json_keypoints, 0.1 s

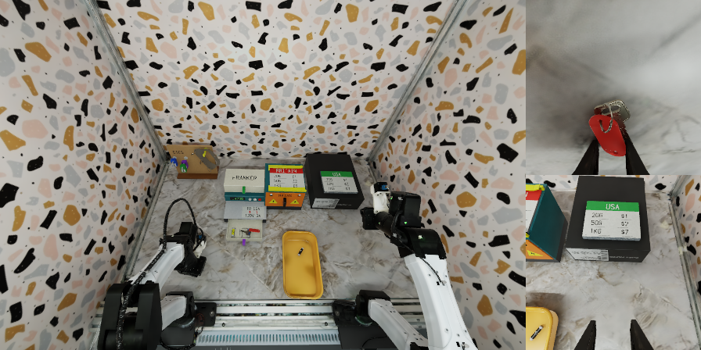R 269 -314 252, 71 0 -70, 0 -100 1, 30. L 142 302 14, -4 -2 -100, -20 -98 2, 24. Camera -100 59 905, 63 -2 -78, -1 -100 2
{"right": {"points": [183.5, -313.6, 336.6, 268.8, -289.1, 252.0, 268.8, -339.3, 252.4]}, "left": {"points": [147.0, 303.7, 134.4, 137.3, 280.5, 15.0, 146.1, 323.1, 14.0]}}

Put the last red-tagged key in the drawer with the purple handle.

{"right": {"points": [183.5, -313.6, 336.8, 268.8, -289.1, 252.3, 268.9, -339.3, 252.7]}, "left": {"points": [151.9, 303.2, 135.5, 146.9, 284.2, 15.6, 154.3, 321.9, 15.5]}}
